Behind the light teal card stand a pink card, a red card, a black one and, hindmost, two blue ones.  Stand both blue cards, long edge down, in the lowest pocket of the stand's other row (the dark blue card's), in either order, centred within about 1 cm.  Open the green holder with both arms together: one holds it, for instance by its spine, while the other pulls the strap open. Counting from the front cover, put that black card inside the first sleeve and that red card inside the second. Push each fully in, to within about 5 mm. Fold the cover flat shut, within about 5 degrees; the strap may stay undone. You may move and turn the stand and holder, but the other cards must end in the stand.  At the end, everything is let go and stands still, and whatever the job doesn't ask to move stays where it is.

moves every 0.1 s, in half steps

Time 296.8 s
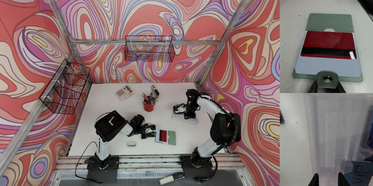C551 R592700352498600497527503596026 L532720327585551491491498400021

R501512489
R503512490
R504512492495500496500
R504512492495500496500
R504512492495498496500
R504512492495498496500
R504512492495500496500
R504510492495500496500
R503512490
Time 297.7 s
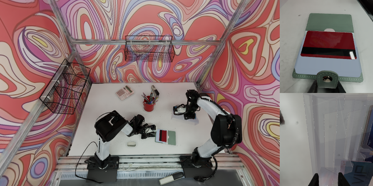C551 R592700351499600498527502596026 L532720327585551491491498400021

R502512486
R501512484
R501512484
R502510486
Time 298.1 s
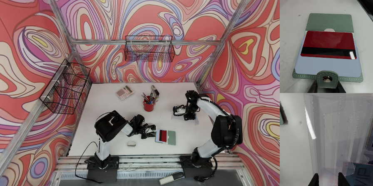C551 R591701349499600498527503596026 L532720327585551491491498400021

R502510486
R503510488499500498500
R501510489
R501508492503500498500
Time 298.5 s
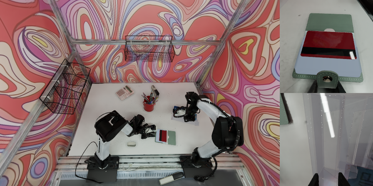C551 R591702346499600496527504596026 L532720327585551491491498400021

R502508496
R502506499
R503506500505500496500
R503506500505500496500
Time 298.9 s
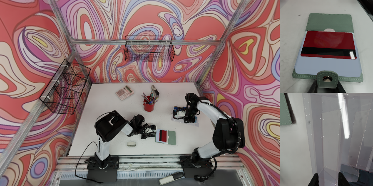C551 R590702345499600497527503596027 L532720327585551491491498400021

R502508499505500496500
R503506500508500497500
R503506500508500497500
R505502506508500497500
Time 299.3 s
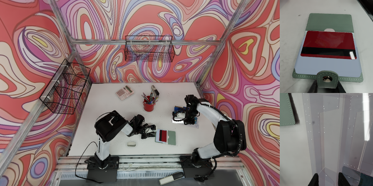C551 R590704342499600497527503596027 L532720327585551491491498400021

R504500512505500496500
R505498514505500496500
R505498514505500496500
R505498514
R505498514
R505498514
R504498512
R505498509
R503498510
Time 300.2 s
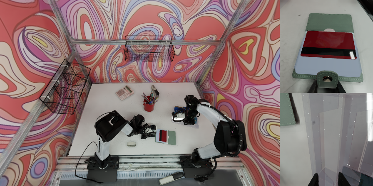C551 R590704342500600498527502596027 L532720327585551491491498400021

R503498510
R502498509
R501498507
R499500506
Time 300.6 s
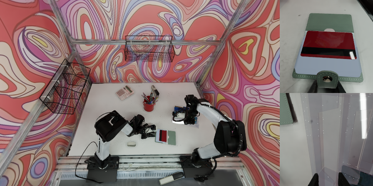C551 R590703343501600499527501596027 L532720327585551491491498400021

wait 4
R499504498
R498506494
R497508490
R496510485
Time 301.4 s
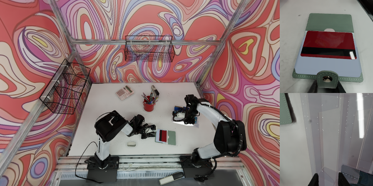C551 R590703343501600499527501596027 L532720327585551491491498400021

R495512484
R495514481
R495510481
R494508479
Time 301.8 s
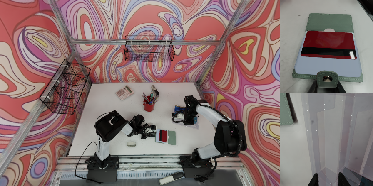C551 R590705342501600498526501596027 L532720327585551491491498400021

R494506479
R493504478
R494506476
R493506475
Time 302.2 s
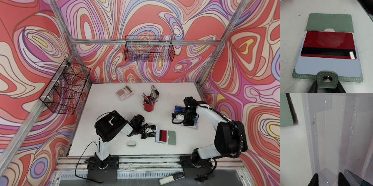C551 R589707341502600500526500596027 L532720327585551491491498400021

R494506472
R494504472
R492506471
R494506469
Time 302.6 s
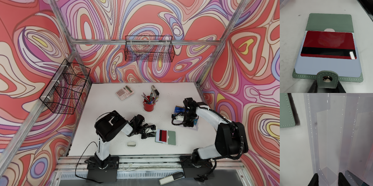C551 R589708340502600500526499596027 L532720327585551491491498400021

R494506469
R495506471
R494504472
R494504472
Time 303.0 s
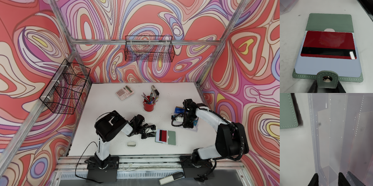C551 R589709338502600500527500596027 L532720327585551491491498400021

R492504471
R494504469
R494504469
R494502469
